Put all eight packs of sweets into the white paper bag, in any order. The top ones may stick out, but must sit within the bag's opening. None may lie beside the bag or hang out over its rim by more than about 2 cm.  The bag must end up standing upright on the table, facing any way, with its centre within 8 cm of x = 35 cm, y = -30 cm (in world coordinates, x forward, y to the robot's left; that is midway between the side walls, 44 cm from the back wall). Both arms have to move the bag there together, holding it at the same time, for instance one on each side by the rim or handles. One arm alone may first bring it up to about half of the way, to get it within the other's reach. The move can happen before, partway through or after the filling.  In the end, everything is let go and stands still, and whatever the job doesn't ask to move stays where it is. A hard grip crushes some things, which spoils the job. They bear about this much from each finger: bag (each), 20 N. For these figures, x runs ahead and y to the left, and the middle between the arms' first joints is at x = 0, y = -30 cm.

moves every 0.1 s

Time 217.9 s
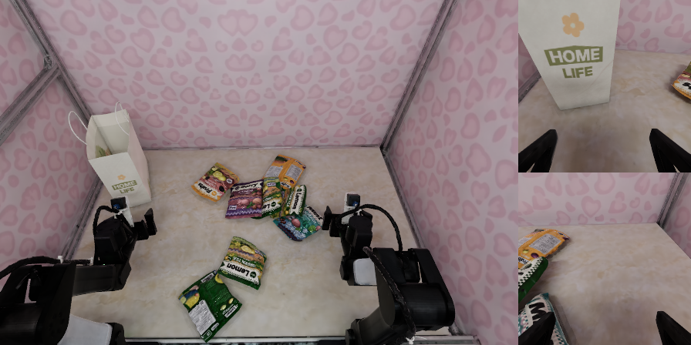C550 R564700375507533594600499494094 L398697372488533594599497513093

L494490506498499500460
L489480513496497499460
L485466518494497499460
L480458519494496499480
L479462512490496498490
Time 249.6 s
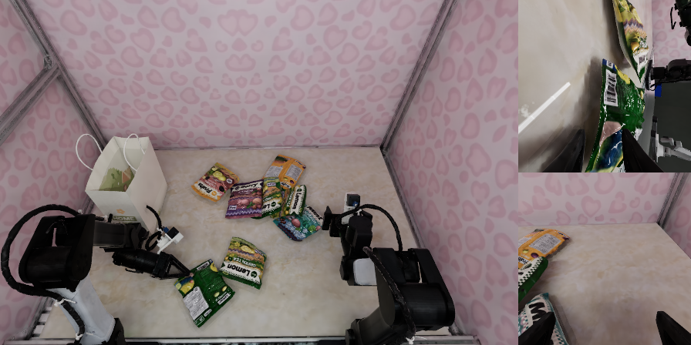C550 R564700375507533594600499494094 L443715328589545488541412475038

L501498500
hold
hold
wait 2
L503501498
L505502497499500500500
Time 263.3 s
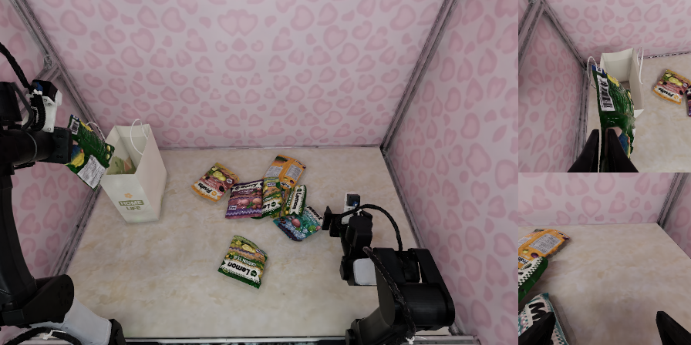C550 R564700375507533594600499493094 L391610363488564576598517501011

L497502498
L498502498
L498502499
L498502499
hold
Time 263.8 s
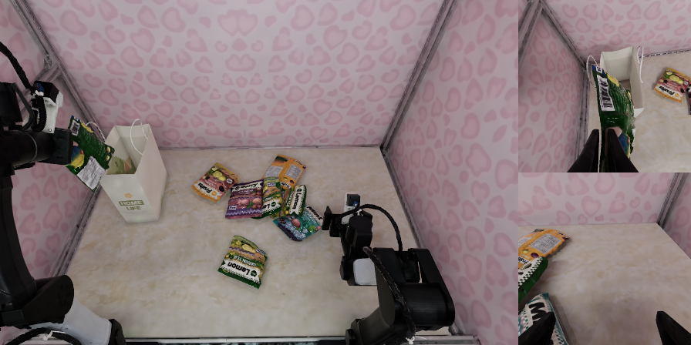C550 R564700375507533594600499493094 L391611363488564576598518500011

hold
hold
hold
hold
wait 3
L500499515503499500500
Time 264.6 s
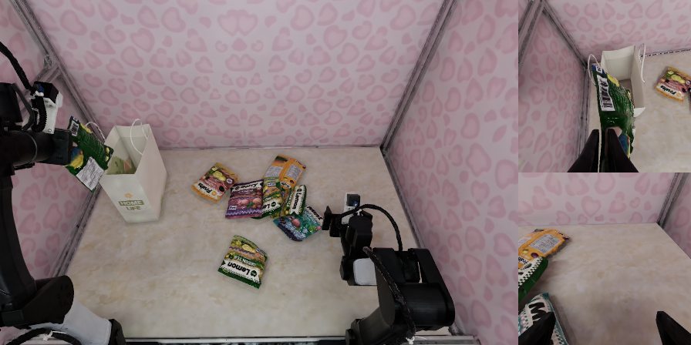C550 R564700375507533594600499493094 L391611363487564575598519501011

L500498530505498500500
L500497534506498500500
L499499544506497500500
L501501551507497500500
L501499545507497499500
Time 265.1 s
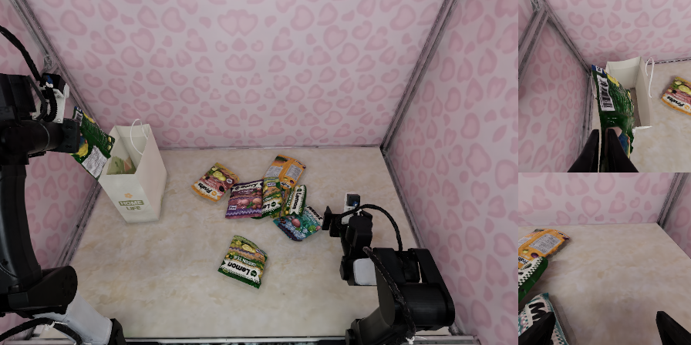C550 R564700375507533594600499493094 L390612374484561577598521504011

L501504545507496499500
L501508545505495499500
L502509540505496499500
L502520541501496499500
L501526539499496499500
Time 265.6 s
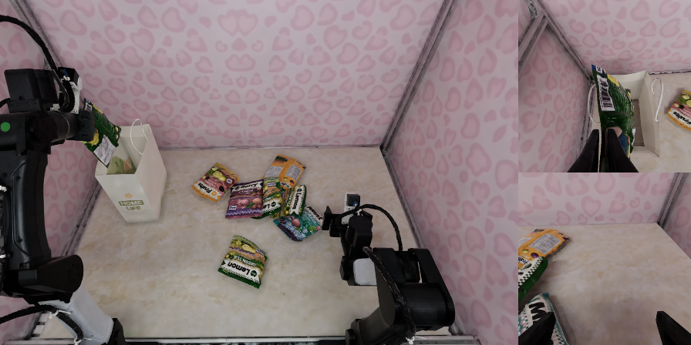C550 R564700375507533594600499493094 L389616386480559578597521508011

L502523534499496499500
L502532532496497499500
L502538529494497498500
L502535524494498498500
L503539521492499498500
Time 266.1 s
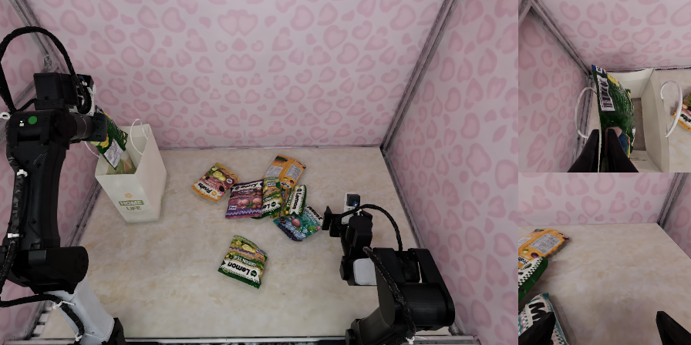C550 R564700375507533594600499493094 L389627394478565573597522510011

L505543519490500498500
L505539516491500499500
L505544516488501498500
L506548516486501498500
L506543514487502498500
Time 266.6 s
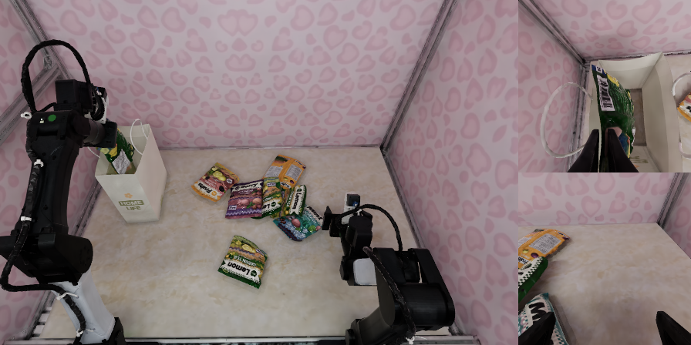C550 R564700375507533594600499493094 L388641399479574564597522507011

L506545511486502498500
L507544509486503498500
L507533506489503498500
L507537506488503498500
L508541506487503498500
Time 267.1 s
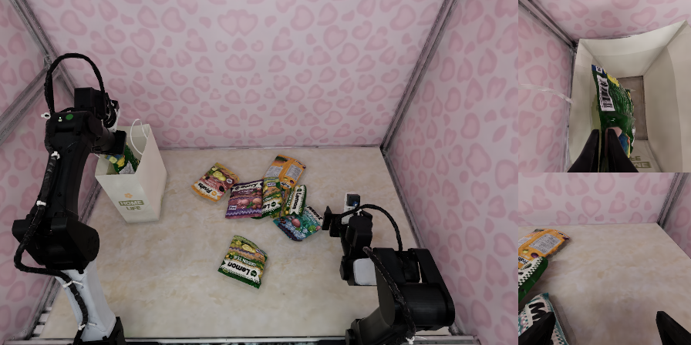C550 R564700375507533594600499493094 L388655401480582554598522503011

L508545507486503498500
L508548507485504498500
L508547506485504498500
L508543505487504498500
L508540504488503498500
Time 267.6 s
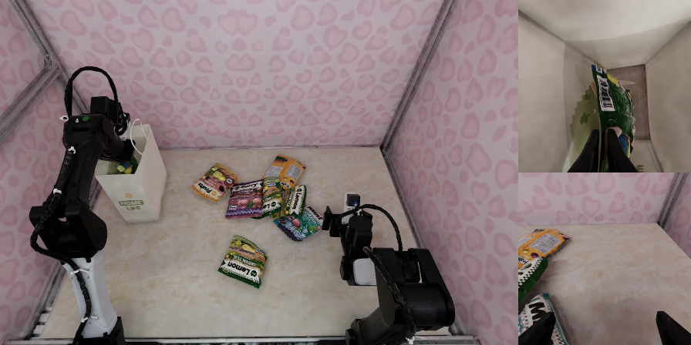C550 R564700375507533594600499493094 L388670404481589542598521499011

L508539503488503498500
L509527491491503498500
L511516479493503498500
L513513468493502498500
L513513461492501497500
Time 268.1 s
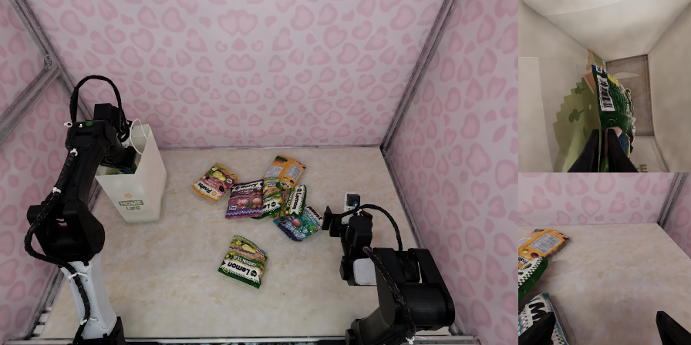C550 R564700375507533594600499493094 L388675400480590538597523496011

L513513462494501497500
L513507465497501497500
L511498478
L510494483
L510498485
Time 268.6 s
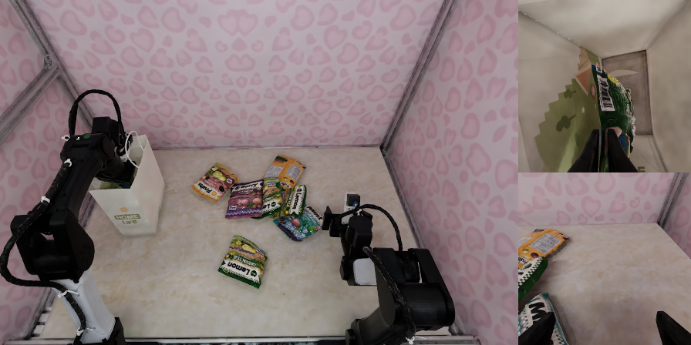C550 R564700375507533594600499493094 L389677389481592535598522495011

L510503480
L510502484
L506501491498501497500
L502502496498501496500
L500503496497502496500
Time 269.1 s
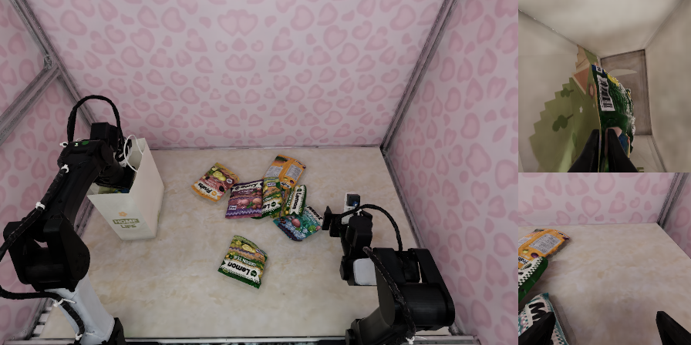C550 R564700375507533594600499493094 L390678385483592535598521495011

L499504497496502496500
L496505497496502497500
L495505497495502497500
L498505498495503497500
L501506498495503497500
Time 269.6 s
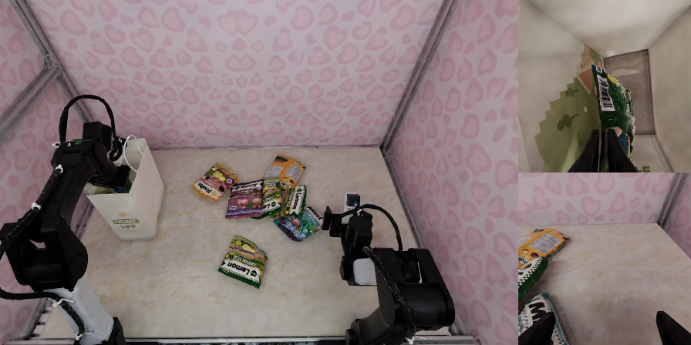C550 R564700375507533594600499493094 L387677385484592536598519494011

L504508498495502497500
L505510497494502497500
L505510497494501497500
L505509497495501498500
L504508497496501498500
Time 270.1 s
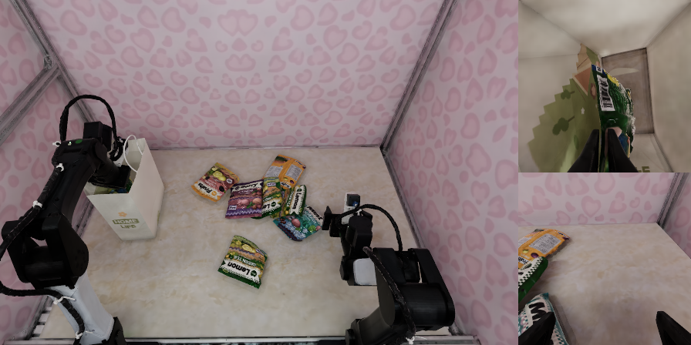C550 R564700375507533594600499493094 L387679385486593534598518493011

L503504497497501499500
L502502498
L502501499
hold
hold
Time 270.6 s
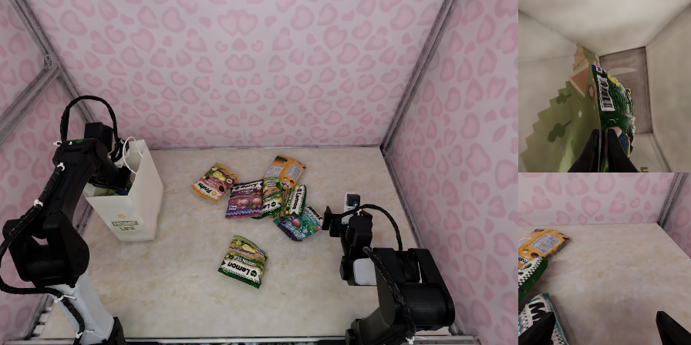C550 R564700375507533594600499493094 L388680384487594532598517492011

hold
hold
L500500500500500500516
L500500500500500500516
L500500500500500500510
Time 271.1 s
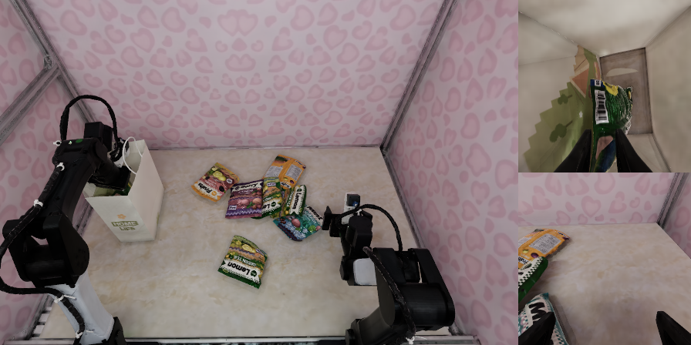C550 R564700375507533594600499493094 L388679385486594532598517492026

hold
hold
hold
hold
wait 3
L505486499500500503510
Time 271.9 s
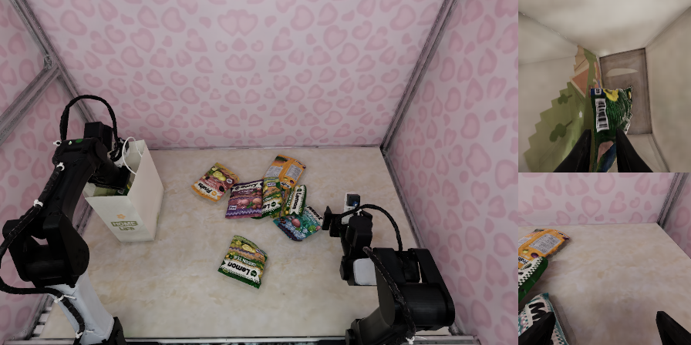C550 R564700375507533594600499493094 L388679385486594532598517492028

L510471498500500507510
L510455490502499507506
L509448480504499506500
L501449462505499503500
L498442449508500501500
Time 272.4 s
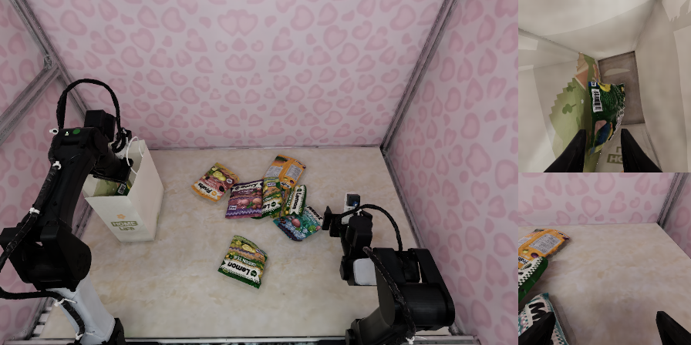C550 R564700375507533594600499493094 L393664381484592537597522489036

L501438445513505503500
L506445444515510504500
L518465454513515506500
L528479468511518508500
L523490486508514507500
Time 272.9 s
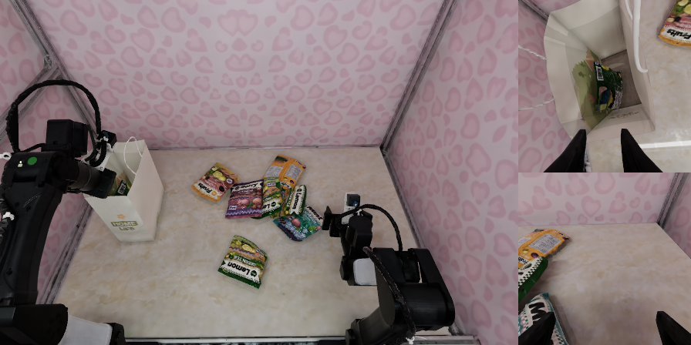C550 R564700375507533594600499493094 L399646361486583554593529479036

L527498495507514508500
L529501497508514509500
L523501497508511509500
L526499496510513509500
L526500497511513509500
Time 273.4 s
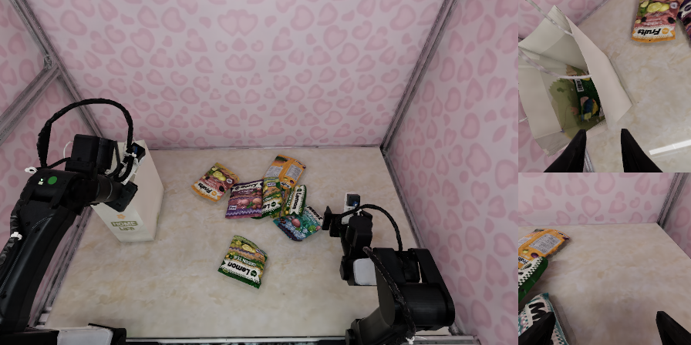C550 R564700375507533594600499493094 L412649359492580560584538461036

L522502498510510509500
L525506498510512509500
L524510498511512509500
L520508498511510508500
L521509498512511507500
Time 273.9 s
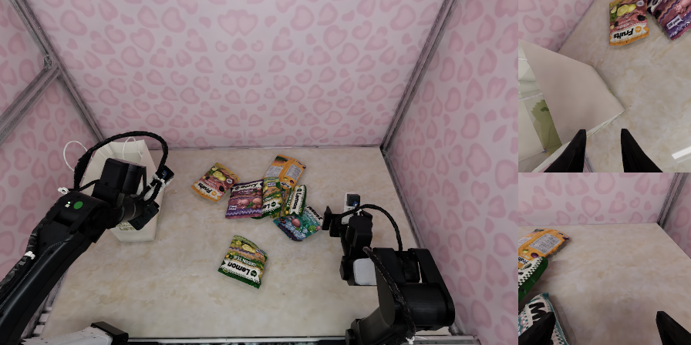C550 R564700375507533594600499493094 L424657355497576564570548447036

L522510499513512507500
L520510498512511506500
L522511498512512506500
L523512498513512506500
L522511497512511506500
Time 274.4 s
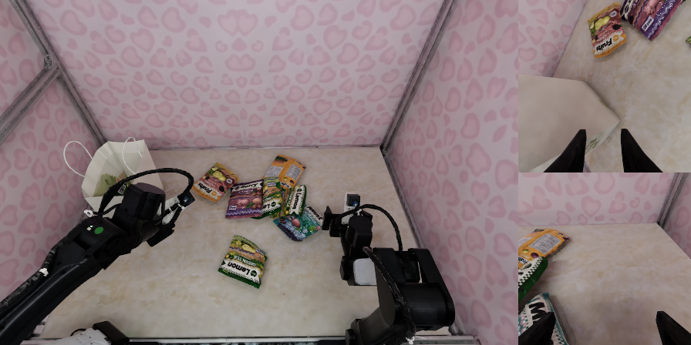C550 R564700375507533594600499493094 L434667351504572569553557438036

L523512496512511506500
L524511496514511505500
L523512495513511504500
L524512493513511504500
L525511493514511504500
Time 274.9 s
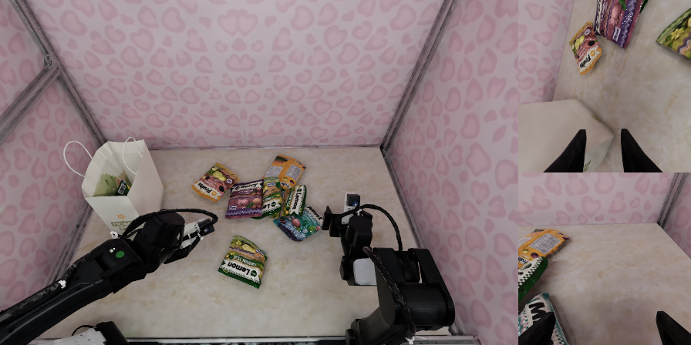C550 R564700375507533594600499493094 L445677346511567573534566433036

L524510493514511503500
L523511491513511503500
L523510491514511503500
L523508491513510502500
L522511489513511502500
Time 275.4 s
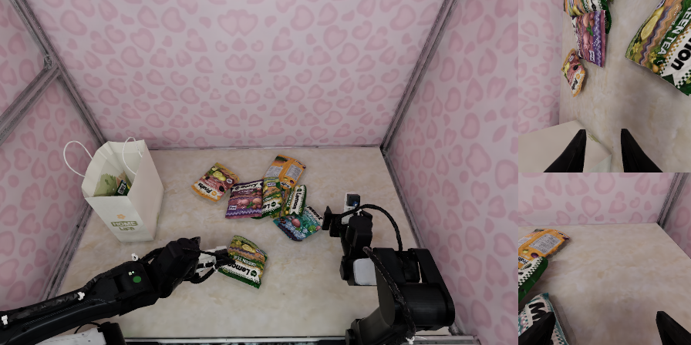C550 R564700375507533594600499493094 L455687339522562575514574435036

L523513488513511502500
L521515488512510503500
L521515486512511503500
L521514485513511502500
L519512486512510501500
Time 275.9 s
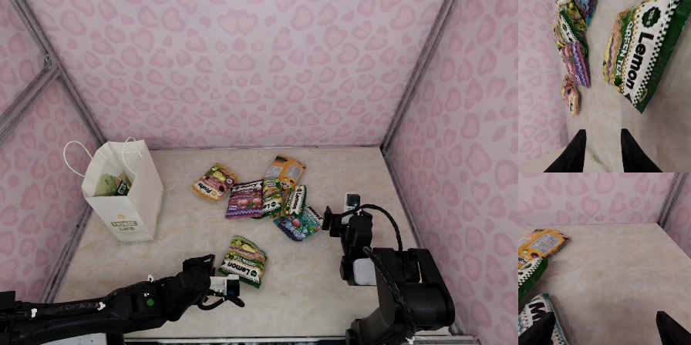C550 R564700375507533594600499493094 L464697330532558575494581441036

L519512484512511500500
L518509485511510499500
L517508485511510499500
L512502492509506498500
L509499494508504497500
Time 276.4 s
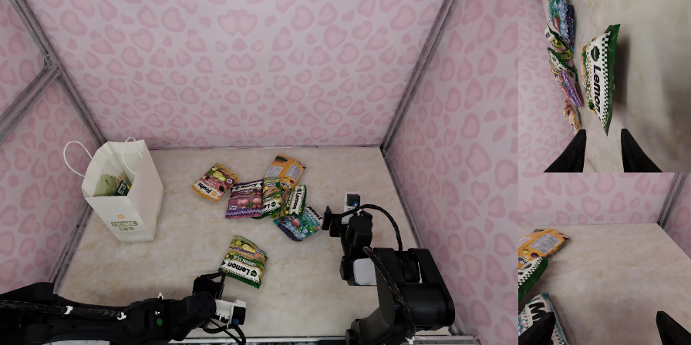C550 R564700375507533594600499493094 L471705322541554574480584450036

L507498494507503497500
L506501492507503498500
L503502493506503498500
L502501496505502498500
L502499497505501498500
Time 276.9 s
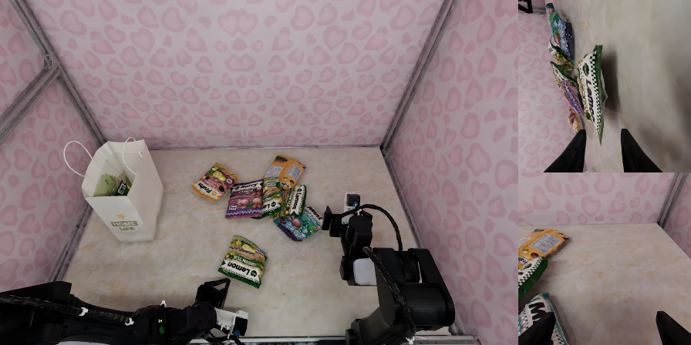C550 R564700375507533594600499493094 L474707318546551573475586456036

L502499497505501498500
L501500496504501498500
L500500497504501498500
L499498499503500498500
L498497501503499497500
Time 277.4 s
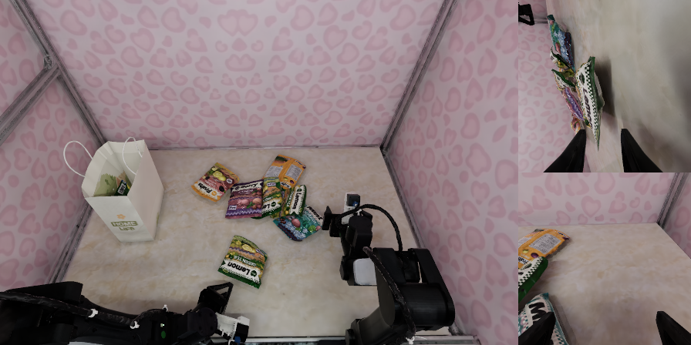C550 R564700375507533594600499493094 L475708316548550572472587459036

L497496502503498497500
L497497502502498497500
L497497502502498498500
L496497502502497498500
L497498502502498498500
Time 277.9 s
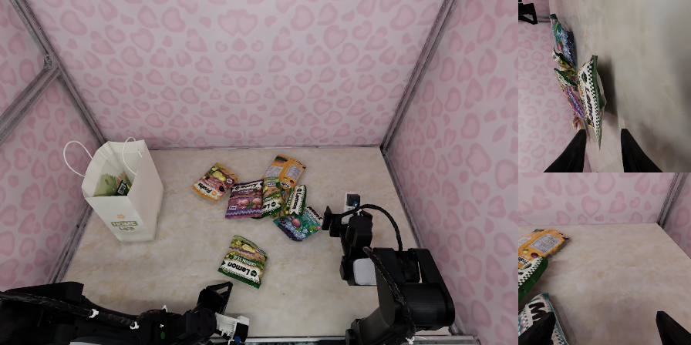C550 R564700375507533594600499493094 L475708317548548573473588460036

L498498501
L499499501
hold
hold
hold
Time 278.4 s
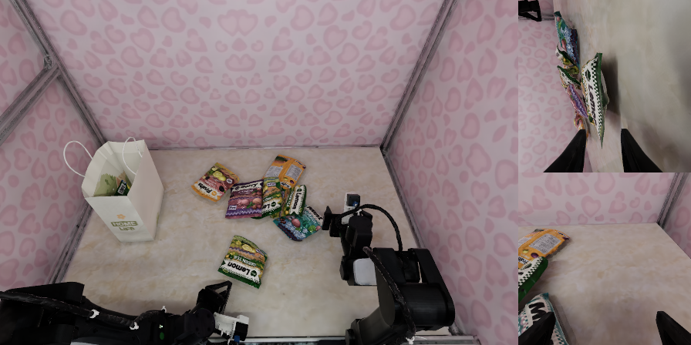C550 R564700375507533594600499493094 L475707317549546574475589461036

hold
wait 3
L502503502
L505506505
L507509508499500500500
L510507509
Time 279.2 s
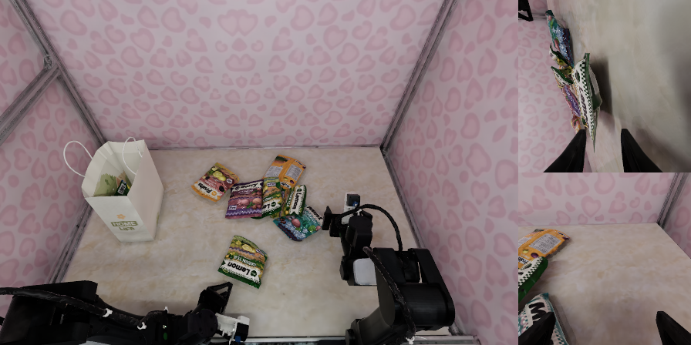C550 R564700375507533594600499493094 L474711318547548574473588460036

L515503513
L519498514499502497500
L521495514499502496500
L520492513500503495500
L517493511500503496500
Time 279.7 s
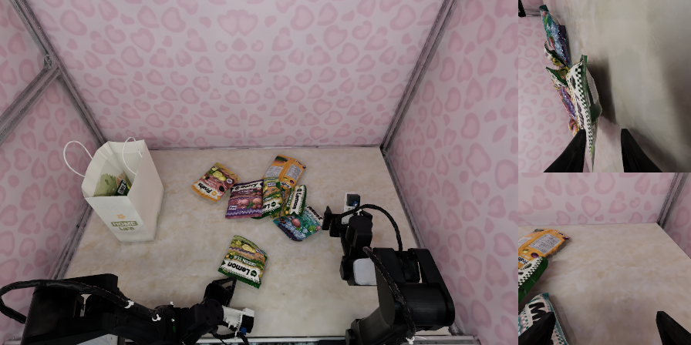C550 R564700375507533594600499493094 L477713323546549574473587459036

L515494510500503497500
L516493509500503497500
L515494509500502497500
L514495509
L512495507
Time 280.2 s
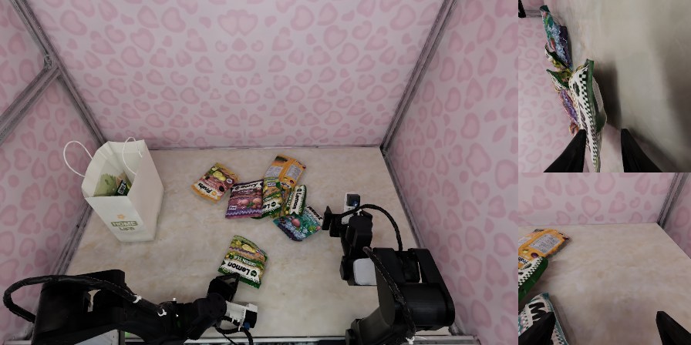C550 R564700375507533594600499493094 L480713325546548574473587460036

L511494505
L509494504
L508495503
L508495503
L508495503
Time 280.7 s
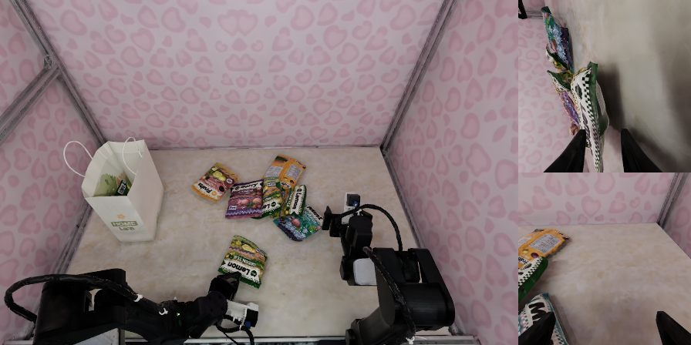C550 R564700375507533594600499493094 L481713326547548574474588460036

L507495503
L505497502
L502499500
hold
hold
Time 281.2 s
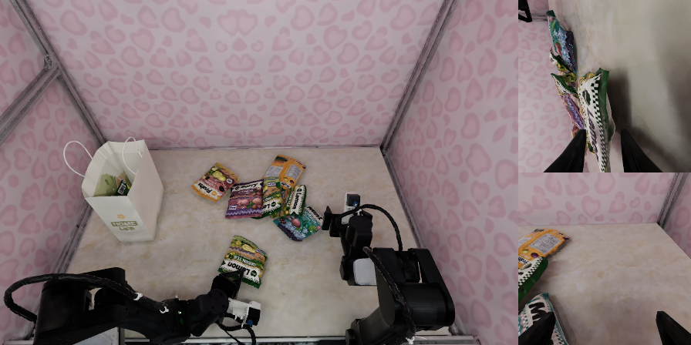C550 R564700375507533594600499493094 L482712326549548573475588460036

hold
L500500500500500501495
L500500500500500501495
L500500500500500501494
L499501500500500501494
L498501500500500501494
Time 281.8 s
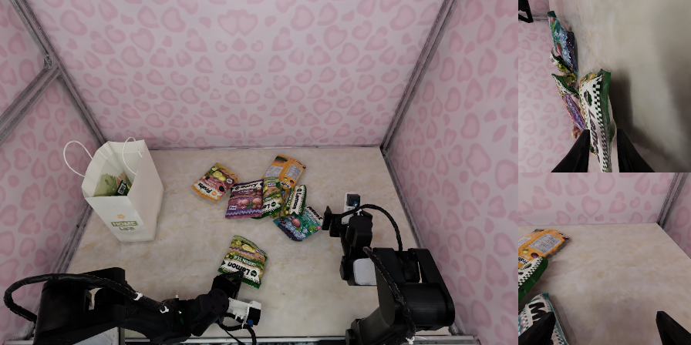C550 R564700375507533594600499493094 L482711326549547573475588460027

L498501500500500501494
L499501500500500501494
L499501500500500500494
L499500500500500500494
L499500500500500500494
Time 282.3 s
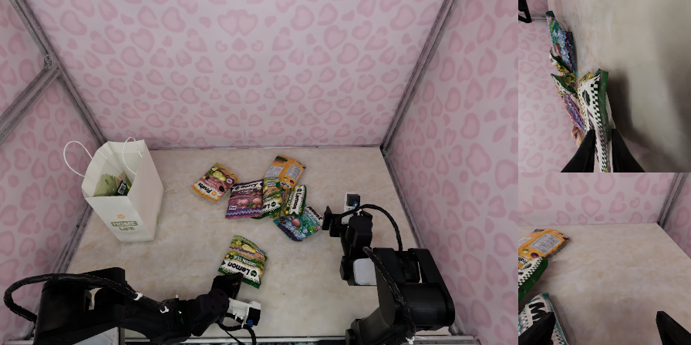C550 R564700375507533594600499493094 L482712326549548573474588460017

L499500500500500500494
L499500500500500500494
hold
hold
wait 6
L499488498
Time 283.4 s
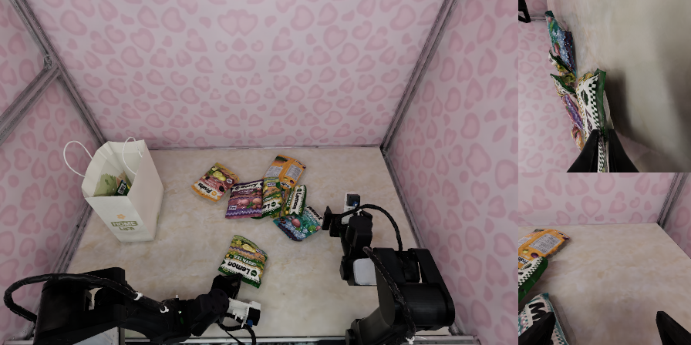C550 R564700375507533594600499493094 L482712326548548573473588460011

L497476495
L497464493
L498459492
L497456497500497498500
L496452501501495496500
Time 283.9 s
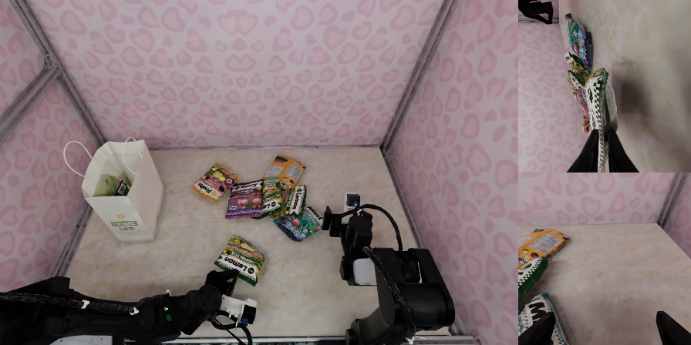C550 R564700375507533594600499493094 L480698325550547573475588460011

L490449509500491493500
L485447515499488490500
L489462513498490492500
L493477510499492495500
L498491504499495498500
